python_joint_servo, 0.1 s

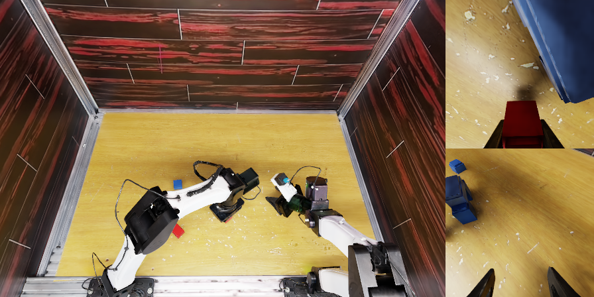R joints 2 75 23 9 -34 -27, 300 -194 82, 56 59 -59, 72 -70 -1, 56. L joints -55 123 96 -63 1 -95, 236 -25 51, -1 2 -100, 65 -76 -3, 31. Camera -82 14 970, 54 -3 -84, -1 -100 3
right.servo_j([0.040, 1.315, 0.410, 0.158, -0.591, -0.464])
right.gripper.move(0.056)
left.servo_j([-0.956, 2.149, 1.669, -1.102, 0.012, -1.652])
left.gripper.move(0.031)

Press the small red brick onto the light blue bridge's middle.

left.servo_j([-0.932, 2.102, 1.802, -1.267, 0.014, -1.742])
left.gripper.move(0.000)
